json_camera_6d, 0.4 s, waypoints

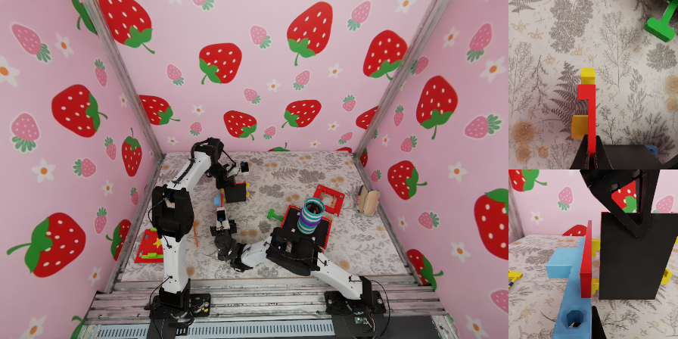R -134 181 880, -15 -73 66, 99 -10 12, 5. L -90 70 902, 46 53 71, 15 74 -66, 5. Camera 863, 1 -67 -74
{"right": {"position": [-0.134, 0.181, 0.880], "rotation": [0.016, -0.674, -0.739, 0.988, -0.103, 0.116], "gripper": 0.005}, "left": {"position": [-0.090, 0.070, 0.902], "rotation": [0.873, -0.411, -0.263, 0.151, 0.740, -0.656], "gripper": 0.005}}

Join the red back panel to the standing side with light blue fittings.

{"right": {"position": [-0.128, 0.179, 0.883], "rotation": [0.017, -0.674, -0.739, 0.992, -0.084, 0.099], "gripper": 0.000}, "left": {"position": [-0.098, 0.072, 0.905], "rotation": [0.878, -0.415, -0.239, 0.168, 0.734, -0.659], "gripper": 0.000}}
